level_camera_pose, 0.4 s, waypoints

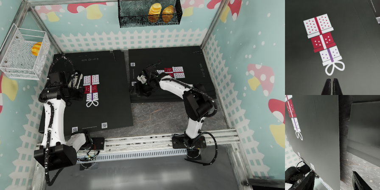R -32 863 450, -68 73 -6, 73 68 6, 55. L -330 767 410, 13 85 52, 98 -1 -22, 0. Camera 965, 1 89 46, 100 -1 0
R492716363432573494573568506055 L417692352513585552598499478000

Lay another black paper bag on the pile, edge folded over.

R484722399409539487539592503056
